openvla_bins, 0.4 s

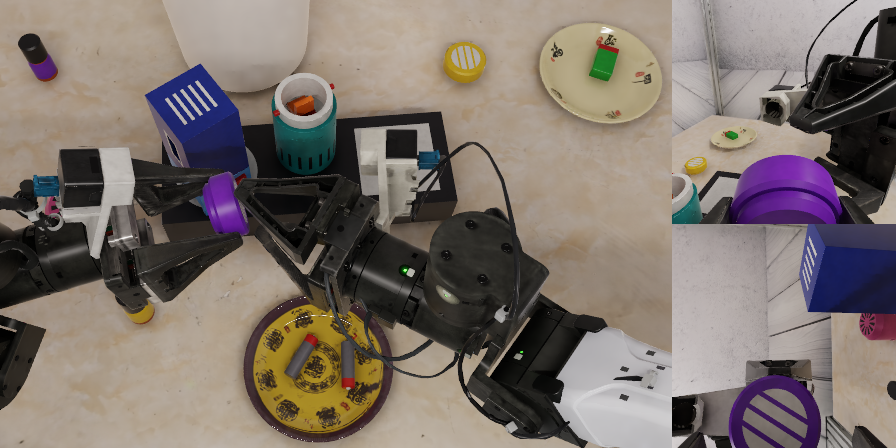R -57 -6 564, -87 -41 26, 8 40 91, 77. L -95 -10 569, 96 -28 5, 27 87 -41, 51. Camera 745, 2 -42 -91

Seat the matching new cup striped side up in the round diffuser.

121 125 130 128 128 128 206 128 128 128 129 128 128 29
